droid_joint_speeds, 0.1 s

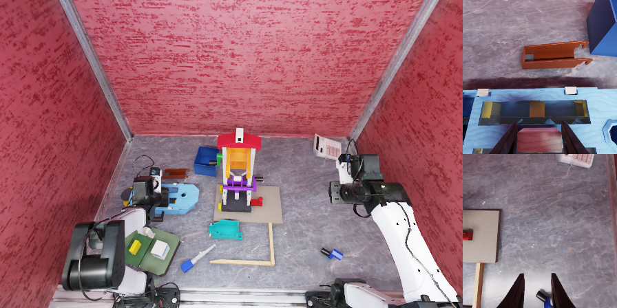R joints 0 66 66 -58 -1 0, 288 -304 227, 53 0 -85, 0 -100 0, 27. L joints 5 85 32 11 5 3, 370 323 70, 74 -2 -67, -1 -100 1, 46. Camera -122 37 898, 65 1 -76, 2 -100 1

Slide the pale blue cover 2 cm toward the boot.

[0.00, 0.00, 0.00, 0.00, 0.00, 0.00, 0.72, 0.18, 0.02, 0.02, -0.02, 0.12, 0.13, 0.53]
